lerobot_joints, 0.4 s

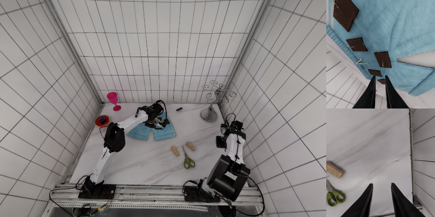R joints -32 80 60 -52 -4 -24, 261 -454 113, 29 -10 -95, -13 -99 6, 38. L joints -38 140 127 -62 -19 70, 459 26 65, 39 11 -92, -90 27 -34, 17. Camera -124 -89 880, 67 2 -74, 2 -100 -1
{"right_j1.pos": -32.4, "right_j2.pos": 80.3, "right_j3.pos": 59.9, "right_j4.pos": -51.8, "right_j5.pos": -4.0, "right_j6.pos": -24.5, "right_grip.pos": 41, "left_j1.pos": -37.5, "left_j2.pos": 139.8, "left_j3.pos": 127.3, "left_j4.pos": -62.4, "left_j5.pos": -19.3, "left_j6.pos": 69.8, "left_grip.pos": 19}

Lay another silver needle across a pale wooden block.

{"right_j1.pos": -32.4, "right_j2.pos": 80.3, "right_j3.pos": 59.9, "right_j4.pos": -51.8, "right_j5.pos": -4.0, "right_j6.pos": -24.5, "right_grip.pos": 42, "left_j1.pos": -37.1, "left_j2.pos": 139.7, "left_j3.pos": 128.3, "left_j4.pos": -64.7, "left_j5.pos": -18.8, "left_j6.pos": 69.8, "left_grip.pos": 20}
